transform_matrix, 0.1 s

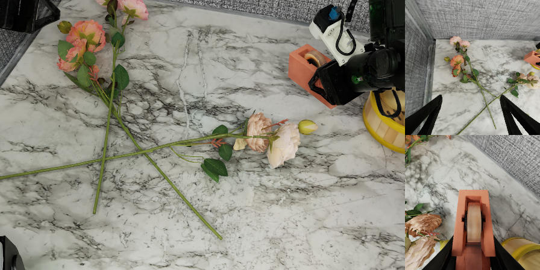R 489 -68 111, 45 49 -75, 76 -65 4, 43. L 374 401 256, 68 -22 -70, -16 -98 15, 93. Camera -116 -6 711, 58 15 -80, 26 -97 0
right matrix: 0.469 0.757 0.455 0.489 0.580 -0.652 0.488 -0.068 0.666 0.035 -0.745 0.111; gripper: 0.043
left matrix: 0.712 -0.158 0.684 0.374 -0.006 -0.976 -0.220 0.401 0.702 0.153 -0.696 0.256; gripper: 0.093

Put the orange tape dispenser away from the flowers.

right matrix: 0.274 0.916 0.292 0.505 0.625 -0.401 0.670 -0.038 0.731 -0.001 -0.683 0.103; gripper: 0.000
left matrix: 0.712 -0.158 0.684 0.374 -0.005 -0.975 -0.220 0.400 0.702 0.153 -0.696 0.256
